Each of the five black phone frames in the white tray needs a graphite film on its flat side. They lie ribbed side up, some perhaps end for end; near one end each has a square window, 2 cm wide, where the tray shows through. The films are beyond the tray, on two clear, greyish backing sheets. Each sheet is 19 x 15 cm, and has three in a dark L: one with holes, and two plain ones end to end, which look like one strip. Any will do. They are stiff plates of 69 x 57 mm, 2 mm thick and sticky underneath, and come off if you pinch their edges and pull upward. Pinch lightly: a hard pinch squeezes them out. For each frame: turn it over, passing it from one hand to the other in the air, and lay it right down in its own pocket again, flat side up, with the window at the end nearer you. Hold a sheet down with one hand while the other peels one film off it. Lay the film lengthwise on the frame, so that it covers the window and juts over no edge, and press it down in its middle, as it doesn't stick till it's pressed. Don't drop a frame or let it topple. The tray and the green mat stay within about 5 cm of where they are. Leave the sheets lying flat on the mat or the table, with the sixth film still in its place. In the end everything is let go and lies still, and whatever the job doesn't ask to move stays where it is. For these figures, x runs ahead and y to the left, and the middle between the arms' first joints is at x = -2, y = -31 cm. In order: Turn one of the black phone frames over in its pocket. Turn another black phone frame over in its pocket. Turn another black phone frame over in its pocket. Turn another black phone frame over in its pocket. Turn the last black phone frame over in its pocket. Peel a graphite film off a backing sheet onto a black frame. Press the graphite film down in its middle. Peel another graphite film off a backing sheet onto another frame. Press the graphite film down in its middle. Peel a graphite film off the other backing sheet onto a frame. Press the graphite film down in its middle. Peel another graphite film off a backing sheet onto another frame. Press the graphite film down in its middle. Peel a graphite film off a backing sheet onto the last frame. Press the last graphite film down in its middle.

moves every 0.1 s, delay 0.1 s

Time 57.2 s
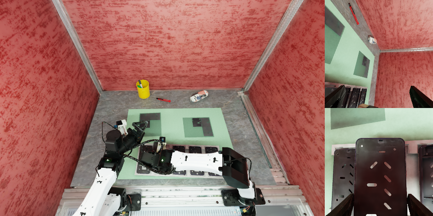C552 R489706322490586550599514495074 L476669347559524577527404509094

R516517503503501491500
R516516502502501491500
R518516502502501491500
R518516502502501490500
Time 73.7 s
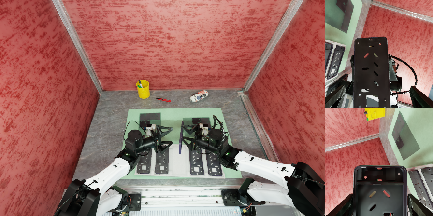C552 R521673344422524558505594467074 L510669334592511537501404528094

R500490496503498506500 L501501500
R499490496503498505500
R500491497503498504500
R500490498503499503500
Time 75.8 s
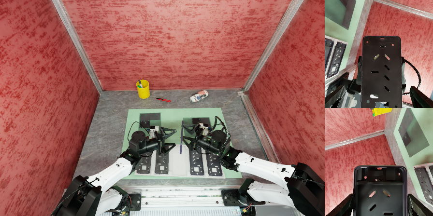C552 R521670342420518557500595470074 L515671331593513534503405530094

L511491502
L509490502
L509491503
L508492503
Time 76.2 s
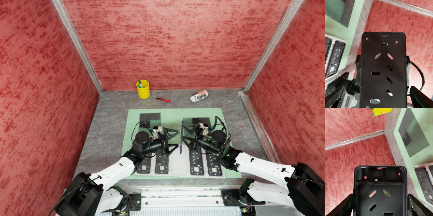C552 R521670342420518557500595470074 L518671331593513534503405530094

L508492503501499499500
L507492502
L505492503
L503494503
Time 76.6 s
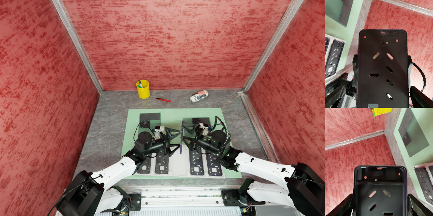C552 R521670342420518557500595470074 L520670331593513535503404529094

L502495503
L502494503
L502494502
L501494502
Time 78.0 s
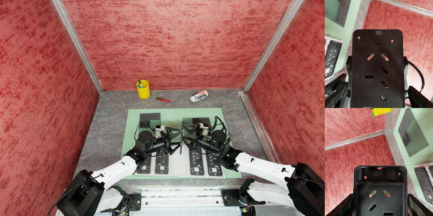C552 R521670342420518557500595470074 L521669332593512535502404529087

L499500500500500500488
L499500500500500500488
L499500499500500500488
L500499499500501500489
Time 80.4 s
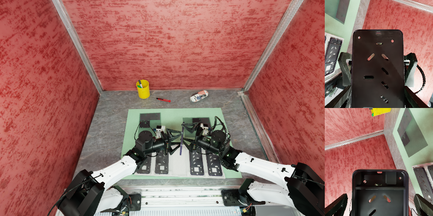C552 R521671342420519557500595469094 L521669330594512532503404529074

R500498501 L499500505501496500500
R500497501 L498500505501496500500
R504496500 L498499505501497500500
R509496499 L498499504
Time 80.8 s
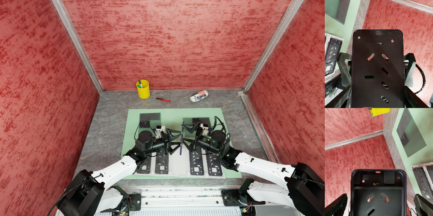C552 R521671342420519557501595469095 L521669331594512533502404529074

R522495498 L499499502
R534494496
R546496500504502497500 L500502499502500504500
R550498504506503493500 L501505498503500507500
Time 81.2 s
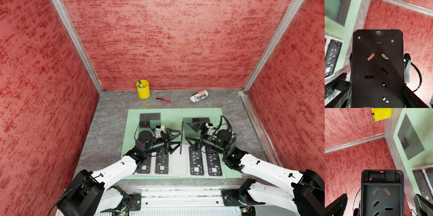C552 R531669344423517561499596471095 L521669331593513534502404529074

R558500509509505486500 L501514495505501517500
R565503511511507480500 L501521492507502526500
R563505507511507477500 L501530489509503537500
R557504501510505477500 L498541487510503545500
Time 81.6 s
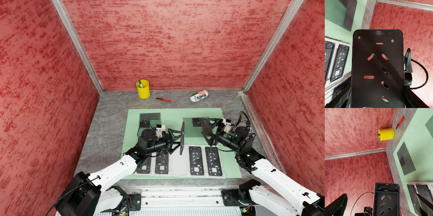C552 R551666349433519572508598481095 L522671331590524535516404522074

R538502496507501482500 L495552486510502551500
R524499495506499487500 L490559485510501555500
R508497494504497492500 L486564487510501557500
R500496495502496496500 L482564489510500558500
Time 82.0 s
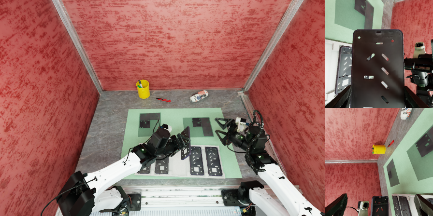C552 R565668350442526577524596486095 L526680326576554537555417508074

R499493497502497498500 L479560491512499558500
R499491498503498499500 L477554492513499557500
R499490499503499500500 L476547494513499553500
R499490499 L474542496513498549500
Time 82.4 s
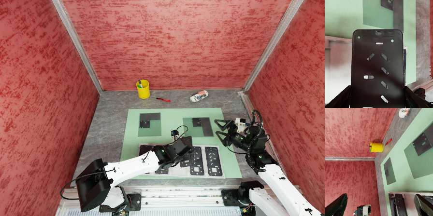C552 R565669349441528576527595486095 L527696322542580543589454497074

R499491500 L473536498510497539500
R500493500 L474532499508497531500
R500497500 L475529501505497521500
L480528502504497514500
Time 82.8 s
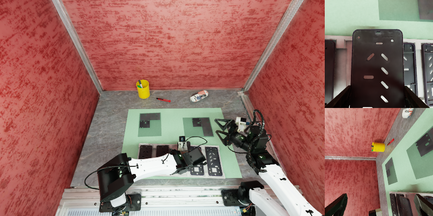C552 R564667349441526576527596488095 L524706321515585551599486494074

L484526501502498510500
L485527499501498508500
L486522498500499507500
L486517498500499507500
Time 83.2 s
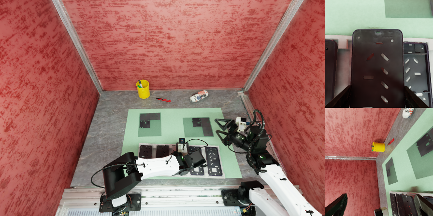C552 R564667349441526576527596488095 L523712322511584553599491494074

L487512498500499506500
L486512497500499507500
L485512497500499508500
L484512497500499508500
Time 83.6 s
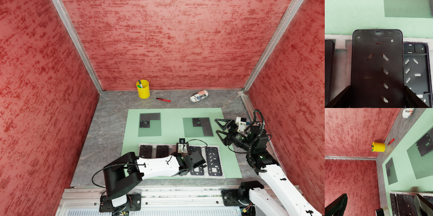C552 R564667349441526576527596488095 L523712322512584553599490494074

L486511497499499507500
L489508497499499506500
L493504498500499503500
L497501499
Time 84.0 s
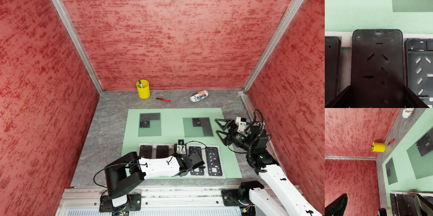C552 R564667349441526576527596488095 L520715321506585553600496495074

hold
hold
hold
hold
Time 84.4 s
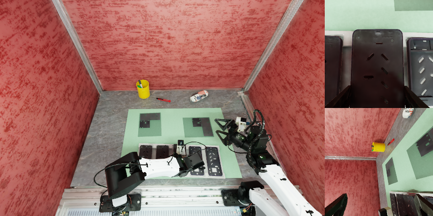C552 R564667349441526576527596488095 L519716321506584553600497495074

hold
hold
L500500499499500500500
L500502499499500501500
L499505498498501502500
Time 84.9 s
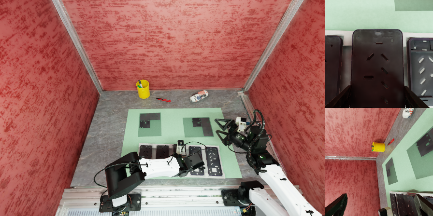C552 R564667349441526576527596488095 L519716321505584553600497495074

L499507498498501503500
L499509498497501503500
L499510498497501503500
L499510498497501503500
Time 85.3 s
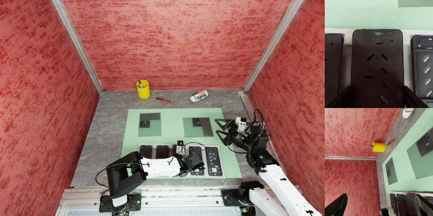C552 R564667349441526576527596488095 L518718321503585552600499496074

L499510498497501503500
L500508498498501502500
L500506498
L501505498498501501500
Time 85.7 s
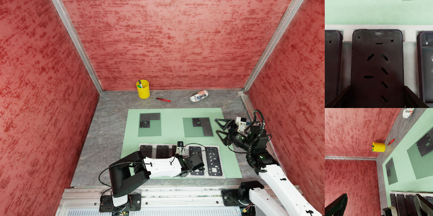C552 R564667349441526576527596489095 L518720320501586552600502496074

L501505498
L501505499
L501504499
L501504499
L501504499
L501504499
L501503498
L501502499
L500502499
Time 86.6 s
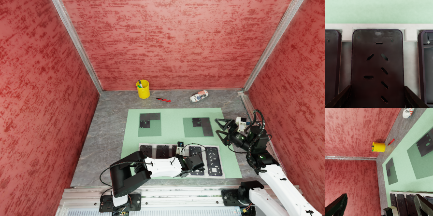C552 R564667349441526576527596489095 L518720320501586551600502495074

L501502499
L501502498
L501501498
L500502499
L500502499
L500501499
L500501498
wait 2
L500501499500499500514
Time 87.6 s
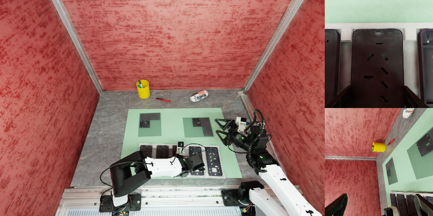C552 R564667349441526576527596489095 L518720320501586551600502495074

L500501499500499500513
L499500500500499501509
L499498502
L499498502
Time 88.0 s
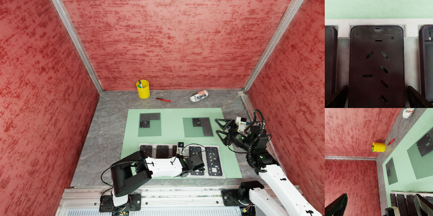C552 R564667349441526576527596489095 L518721320501587549600502495086

L499498502
L499494502
L499490502
L499479502
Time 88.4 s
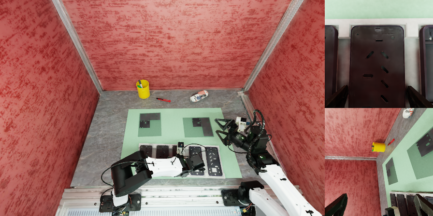C552 R564667349441526576527596489095 L518721319500587549600503495086

L501469502
L501460503
L501453503503500497500
L504458502503500497506
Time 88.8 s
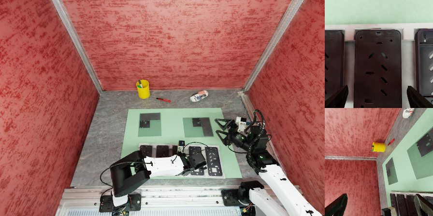C552 R564667349441526576527596489095 L518716320498588548600505495086

L508466501502500497506
L521479500502500497500
L533486499502500496500
L542493498502500496500
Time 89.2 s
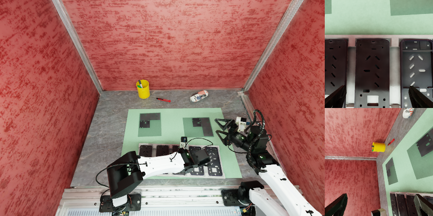C552 R564667349441526576527596489095 L523707320501587549600502495092

L544498498502500496500
L536498499502499496500
L532496500502499496500
L528495501502499496500
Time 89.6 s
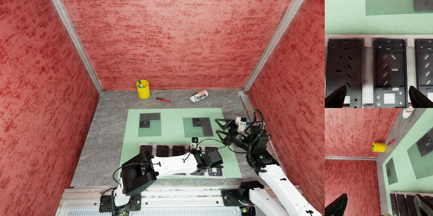C552 R564667349441526576527596489095 L538708319505587549600497494092

L522495501502499497500
L514501500502500498500
L508506500
L505505501
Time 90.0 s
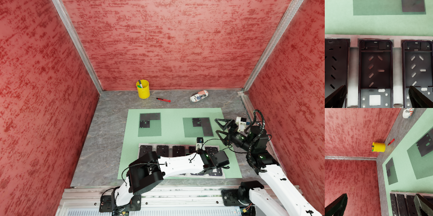C552 R564667349441526576527596489095 L543708319506587550600496495092

L505507501
L504506501503500498500
L504507501503500498500
L502509501
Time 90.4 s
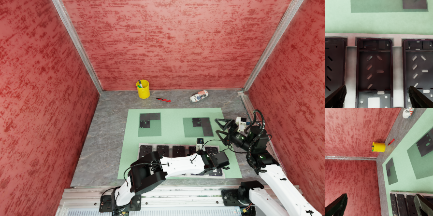C552 R564667349441526576527596489095 L544711319506587550600496495092

L502509501
L501508501
L502507501
L502504501
